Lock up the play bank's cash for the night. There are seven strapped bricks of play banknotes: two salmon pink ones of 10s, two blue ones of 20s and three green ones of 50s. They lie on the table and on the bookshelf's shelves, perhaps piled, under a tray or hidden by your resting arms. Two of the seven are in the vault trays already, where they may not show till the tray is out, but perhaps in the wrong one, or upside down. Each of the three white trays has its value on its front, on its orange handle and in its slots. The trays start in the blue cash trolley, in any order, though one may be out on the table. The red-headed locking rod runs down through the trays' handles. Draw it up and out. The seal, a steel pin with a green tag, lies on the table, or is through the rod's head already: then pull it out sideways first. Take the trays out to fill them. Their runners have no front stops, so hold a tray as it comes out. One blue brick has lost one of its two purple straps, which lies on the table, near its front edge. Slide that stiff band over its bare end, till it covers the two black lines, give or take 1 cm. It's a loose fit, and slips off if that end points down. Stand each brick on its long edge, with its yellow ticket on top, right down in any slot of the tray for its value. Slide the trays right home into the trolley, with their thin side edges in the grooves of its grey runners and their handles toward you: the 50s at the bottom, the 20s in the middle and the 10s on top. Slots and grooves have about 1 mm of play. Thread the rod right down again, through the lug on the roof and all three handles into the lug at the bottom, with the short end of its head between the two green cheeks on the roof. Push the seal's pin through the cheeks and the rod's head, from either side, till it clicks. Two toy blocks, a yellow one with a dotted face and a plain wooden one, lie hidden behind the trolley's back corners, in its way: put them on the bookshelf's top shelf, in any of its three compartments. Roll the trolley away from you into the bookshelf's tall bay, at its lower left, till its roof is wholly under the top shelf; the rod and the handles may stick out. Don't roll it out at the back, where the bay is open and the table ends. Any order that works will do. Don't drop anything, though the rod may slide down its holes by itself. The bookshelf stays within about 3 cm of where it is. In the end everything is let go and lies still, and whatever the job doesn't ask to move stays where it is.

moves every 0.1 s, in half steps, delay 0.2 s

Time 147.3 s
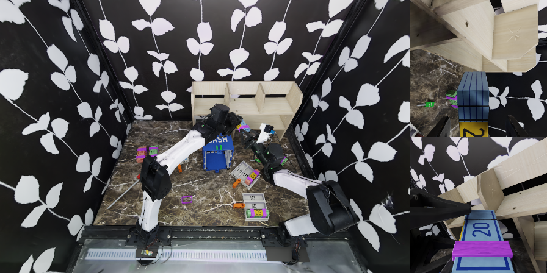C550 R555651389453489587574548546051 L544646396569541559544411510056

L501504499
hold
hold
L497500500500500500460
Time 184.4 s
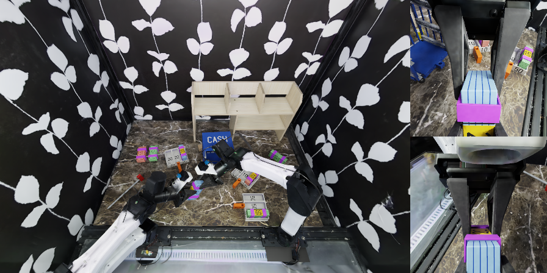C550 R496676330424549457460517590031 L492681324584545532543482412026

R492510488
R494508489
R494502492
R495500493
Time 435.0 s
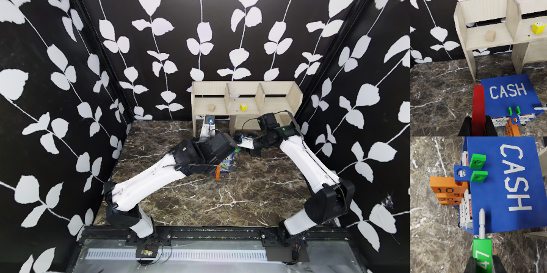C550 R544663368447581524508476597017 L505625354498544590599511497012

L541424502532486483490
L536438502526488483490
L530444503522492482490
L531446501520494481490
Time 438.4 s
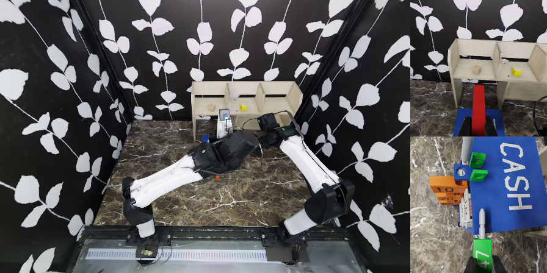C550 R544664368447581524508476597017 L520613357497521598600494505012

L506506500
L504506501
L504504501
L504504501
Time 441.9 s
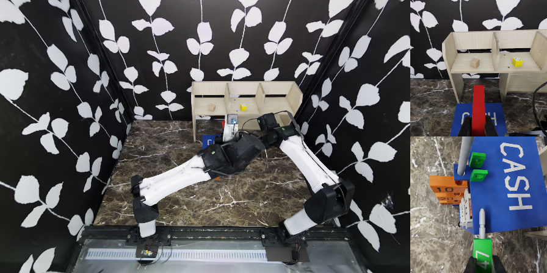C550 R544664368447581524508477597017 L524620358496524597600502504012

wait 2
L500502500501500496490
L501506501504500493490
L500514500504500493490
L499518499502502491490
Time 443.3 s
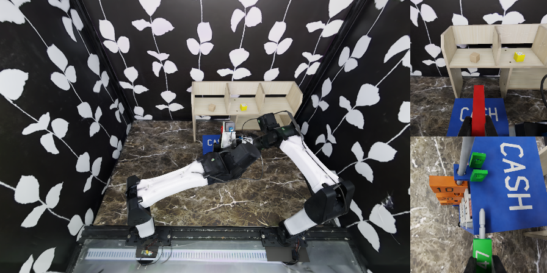C550 R544664368447581524508477597017 L524628358496523597600500504012

L497516497504502487490
L497518497504502487490
L501524499504502487490
L501530499504502487490
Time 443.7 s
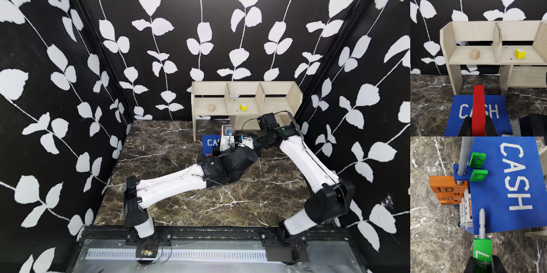C550 R544664368447581524508477597017 L523632358496522597600499504012

L503536500502502489490
L503538500502502489490
L504538498502504489490
L504538498502504489490
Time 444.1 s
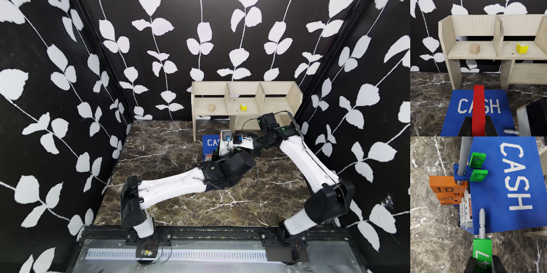C550 R544664368447581524508477597017 L523638358496522598600499504012

L504538498502504489490
L504538501502504489490
L506538500501504487490
L506536500501504487490
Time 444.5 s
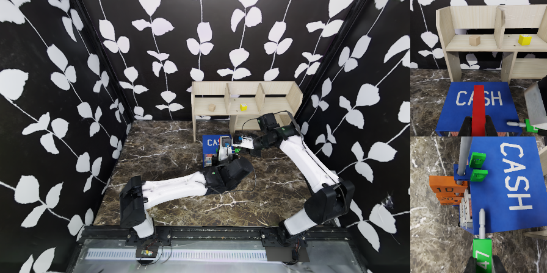C550 R544664368447581524508477597017 L523647357496521598600499504012

L506528500502504489490
L506528500500504492490
L506524500498504493490
L506520500498504496490
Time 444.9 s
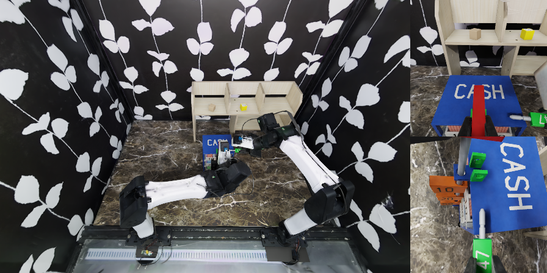C550 R544664368447581524508477597017 L522653357496521598600498505012

L504526498498504496490
L504528498
L504530498499504499490
L504528498
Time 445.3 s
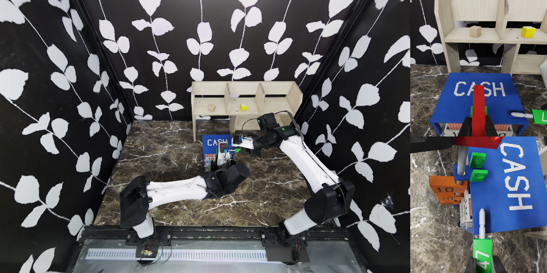C550 R544664368447581524508477597017 L522655357496521598600497505012

L504524498
L504522498
L504522498
L503520500
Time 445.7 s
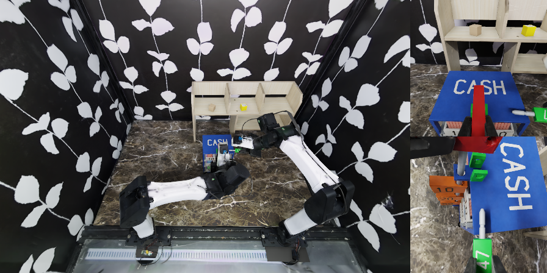C550 R544664368447581524508477597017 L522656357496520598600497505012

L503520500
L504518498496504502490
L503518500
L503516500
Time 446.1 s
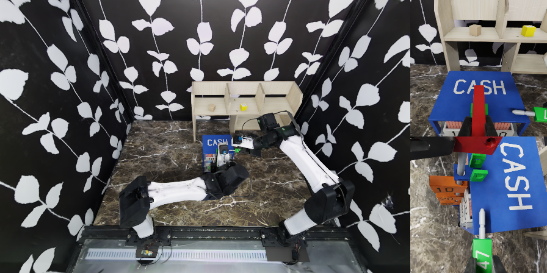C550 R544664368447581524508477597017 L522656357496520598600497505012

L503516500
L503516500
L503516500
L503516500
L503514500
L504506498
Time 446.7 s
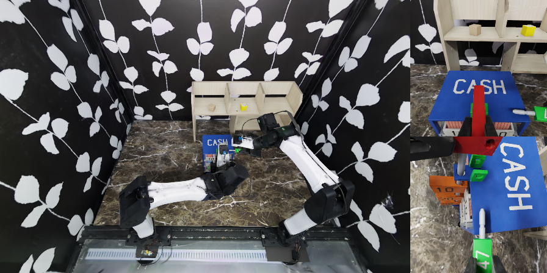C550 R544664368447581524508477597017 L522657357497520598600497504012

L501490499
L500484500
L500484500
L503490500503500500490
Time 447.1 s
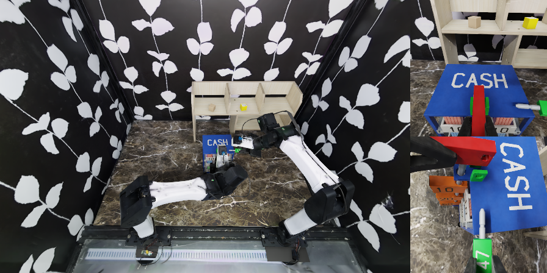C550 R544664368447581524508477597017 L522661358497523597600496504012

L506494500
L506502500504500498490
L506508500
L506516500
L504518498
L503514500
L503512500
L503512500503500497490
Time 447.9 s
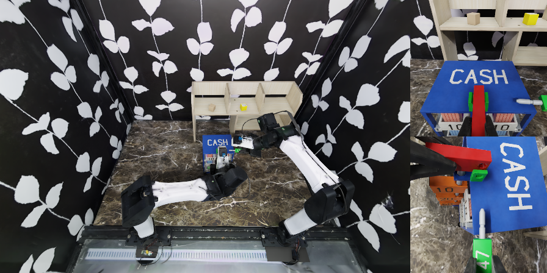C550 R544664368447581524508477597017 L522664358497523597600497503012

L501514499503500500490
L500514500
L500512500
L501508499
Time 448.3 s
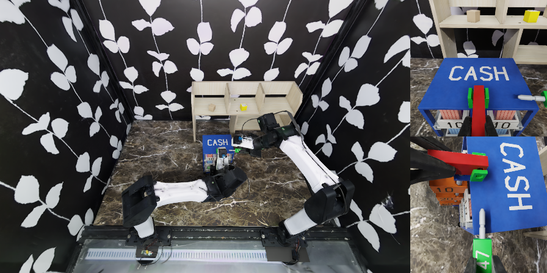C550 R544664368447581524508477597017 L522665358497522597600497503012

L501506499
L501506499
L501504499
L501504499
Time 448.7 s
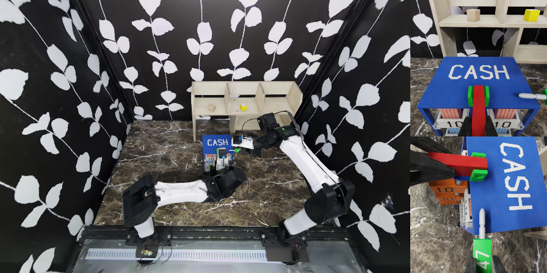C550 R544664368447581524508477597017 L522666358497522597600497503012

hold
hold
hold
hold
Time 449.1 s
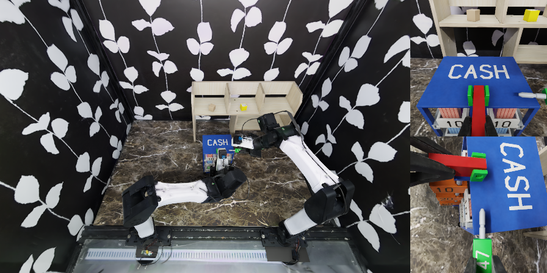C550 R544664368447581524508477597017 L522666358498522598600497503012

hold
R490500502500496500490
R480500501500492503490
R473498503500490503490
R472494504502490504490
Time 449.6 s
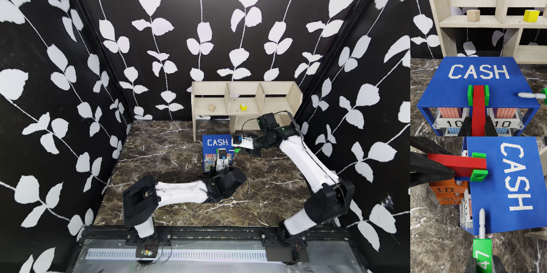C550 R544664368447582524508477597017 L522666357497521598600497503012

R481486507504492504490
R483484507504494504490
R485484508506496503490
R482486508504496501490
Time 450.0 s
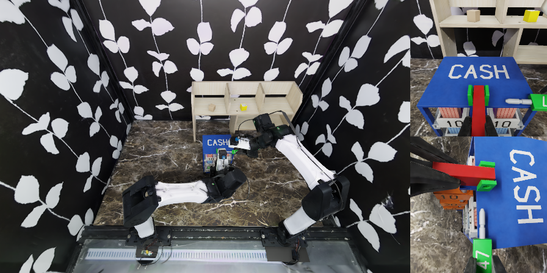C550 R540666367446582519503479598017 L522666357497521598600497503012

R482486508504494501490
R483486509504496501490
R485488508
R489488503
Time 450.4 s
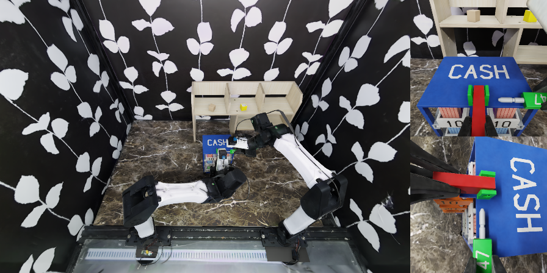C550 R538665368445581518501478598017 L522666357497521598600497503012

R493488505
R496486507
R498488509
R498488509
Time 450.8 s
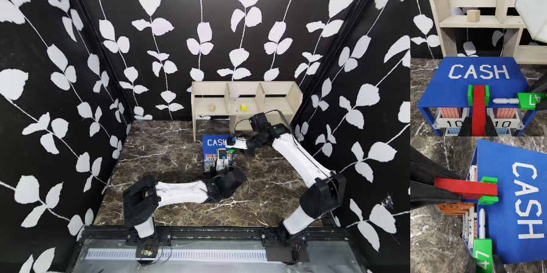C550 R536666367445581518499479598017 L522666357497521598600497503012

R498488509
R499490507
R499494504
hold
hold
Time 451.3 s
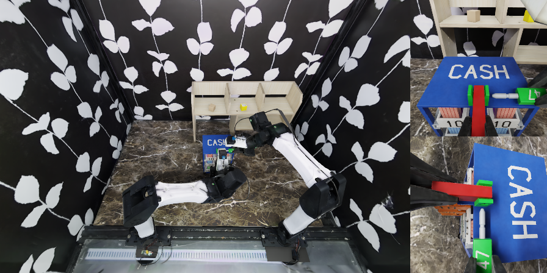C550 R536664368444581519500477597017 L522666357497521598600497503012

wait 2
R500500503500498500490
R499500501
R496500502
R497500497
R494500497
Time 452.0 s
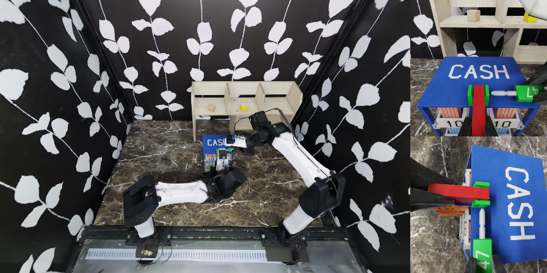C550 R536664369444581519500477597017 L522666357497521598600497503012

R493500499500496500490
R490500499
R489500501
R489500498500494500490
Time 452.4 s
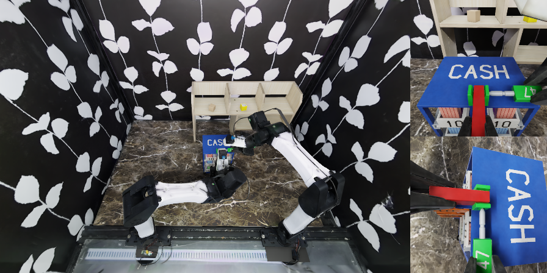C550 R535664369444581519499477597017 L522666357497521598600497503012

R487500499
R492500500
R494500500
hold
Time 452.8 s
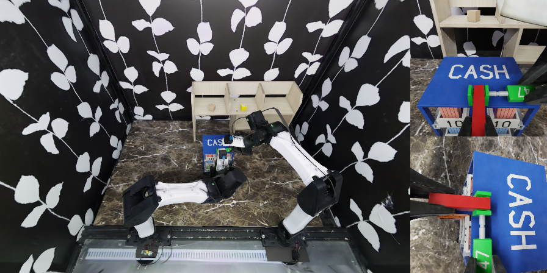C550 R533664368444581517497477597017 L522666357497521598600497503012

hold
R493498502501500501490
R487498502501504501490
R482498502
R482498502
R480498501500506500490
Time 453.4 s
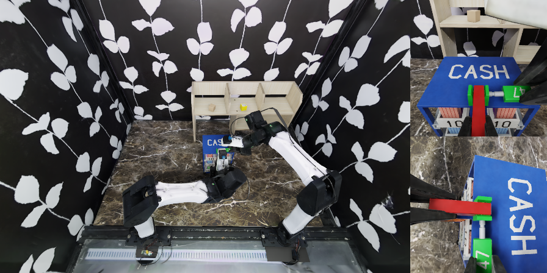C550 R531664368443581517497477597017 L522666357497521598600497503012

R477498501
R482498502
R480500501
R479500500
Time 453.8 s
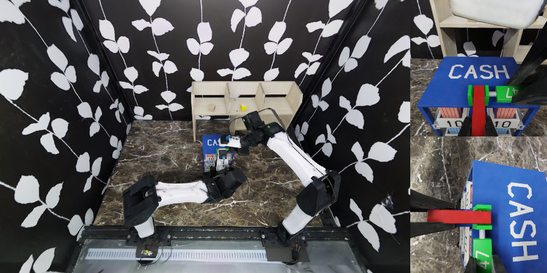C550 R529664368445581518499477597017 L522666357497521598600497503012

R480500498
R484500499
R487500499
R490498499
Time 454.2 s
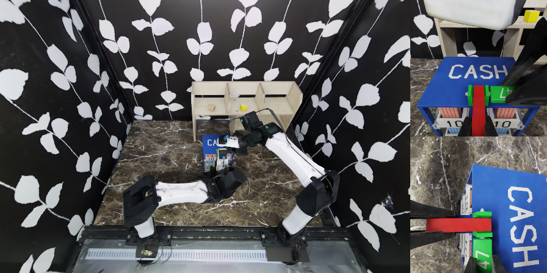C550 R528664368445581519500477597017 L522666357497521598600497503012

R492498500
R492500500
R492498500
R492498500
R492498500
R492498500
R492498500
R492500500
R492498500
R492498500
R492498500500496503522
R492498500500496503522
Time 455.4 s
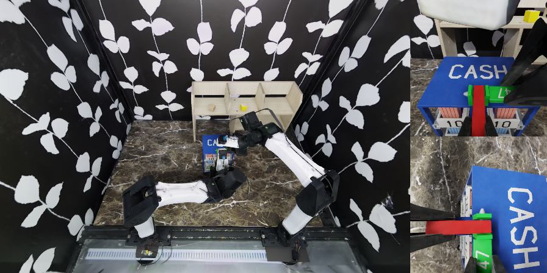C550 R527664368445581519501477597017 L522666357497521598600497503012

R494500500500498503516
R514500502
R521500500
R520500499
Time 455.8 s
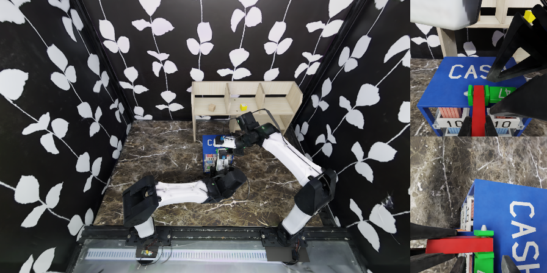C550 R523664367442580518498477597038 L522666357497521598600497503012

R518500498
R514500494
R528484474494496495500
R545466460491492495500
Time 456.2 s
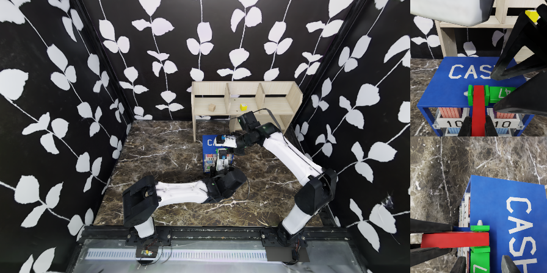C550 R525664368443580518499477597038 L522666357497521598600497504012

R545460460493492496500
R552452461500490500500
R562456459503488500500
R566462463504488501500
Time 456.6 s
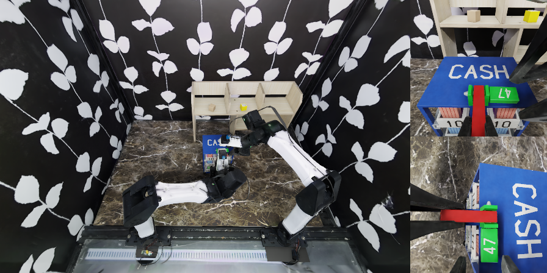C550 R531661365445582514498481598038 L522666357497521598600497504012

R569472460504488501500 L505498515500504500490
R568482451503488503500 L509494529500506500490
R570492447501488501500 L516492539501510499490
R572500444499494501500 L517492550500510497490
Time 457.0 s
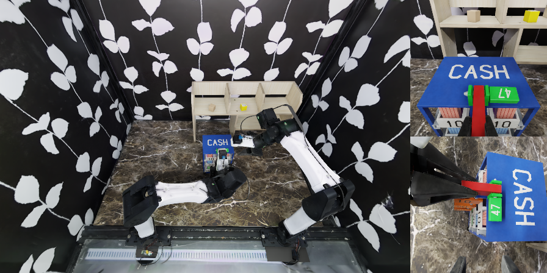C550 R542656361444582516497479598038 L522666358497521598600497503012

R572504447500500503500 L514492559501510499490
R566506451500504503500 L514494556501510499490
R538504464 L514494562501510499490
R512502478 L513494569500510500490
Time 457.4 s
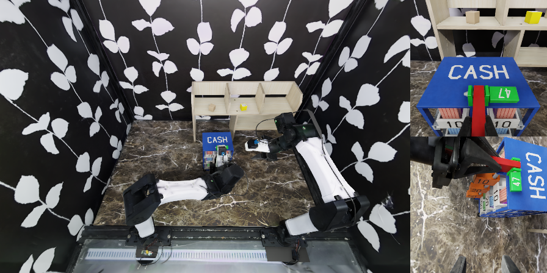C550 R556654355444581519499477597038 L522666363498521598600497503012

R495506488496494502500 L512494576500510500490
R495510490493494502500 L511496580500510500490
R495510490493496502500 L511496580500510500490
R494510492493496502500 L512496579500510500490
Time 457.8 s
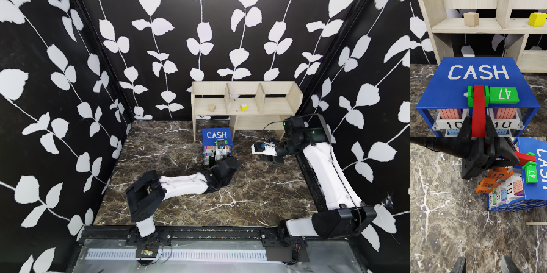C550 R559654352444580521501475597038 L522666371499521598600497502012

R494510495494498500500 L511496577500510500490
R497508497 L510498579499510501490
R500506500 L510498579499510501490
R499504501 L510498579499510501490
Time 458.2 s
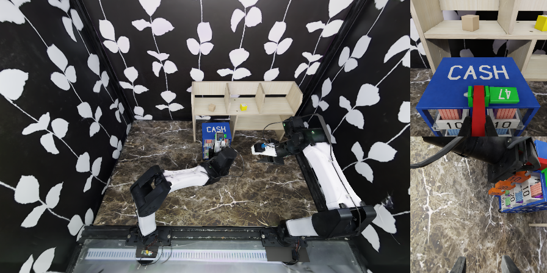C550 R559654351444580519500476597038 L522666382499521598600497502012

L510498579499510501490
L511498577499510501490
L511500577499510501490
L508500577499510504490
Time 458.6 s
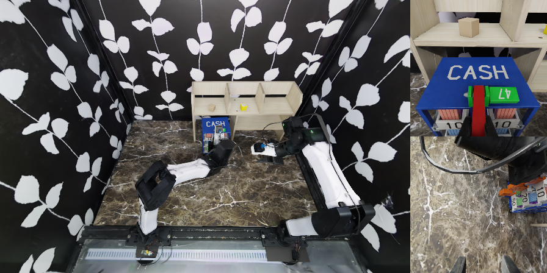C550 R559655352444581518500477597038 L521666392499521598600497502012

L508500577499510501490
L510500576497510503490
L508500572497510503490
L508500566499510501490
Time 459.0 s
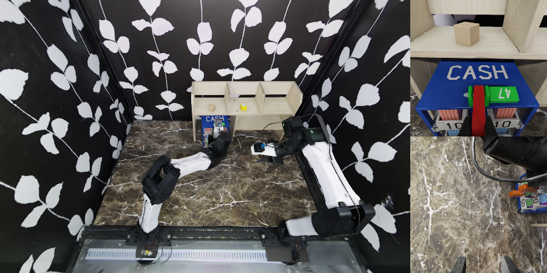C550 R559655352444581518500477597038 L521666402498521598600497503012

L509500546500510503490
L509500541500510503490
L510500539499510501490
L510500536499510501490
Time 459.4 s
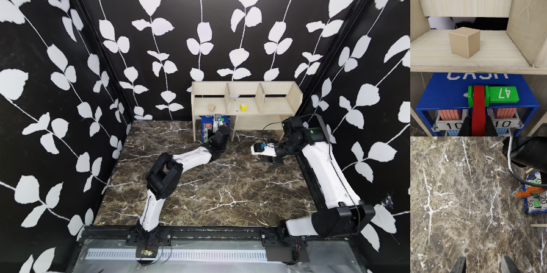C550 R559655351444581518499477597038 L521666410498521598600497503012

L509498538499510501490
L510500533499510501490
L510500533499510501490
L510498533500510503490
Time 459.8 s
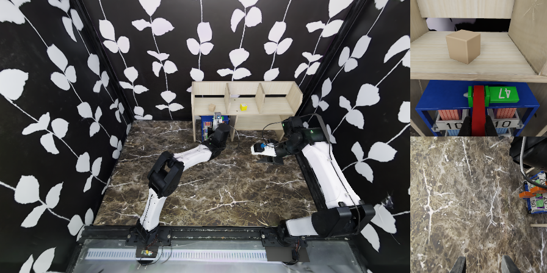C550 R559655351444581518499477597038 L521666414497521598600497503012

L510498533501510501490
L509496532501508501490
L509496529500508500490
L510496525500510500490
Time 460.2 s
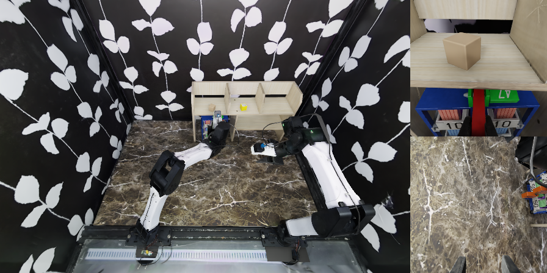C550 R559655351444581518499477597038 L521666417497521598600497504012

L509496519500510500490
L511496515501510501490
L511498515501510501490
L509496517501510501490
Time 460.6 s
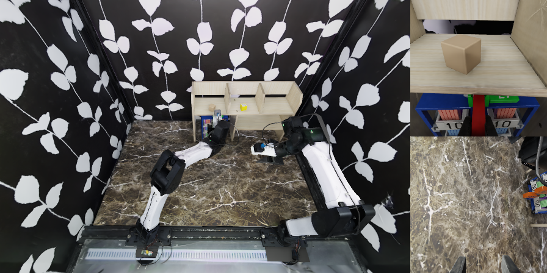C550 R559655351444581518499477597038 L520666418497521598600497504012

L509496514500508500490
L510496509500508500490
L510496507500508500490
L510498504500508500490
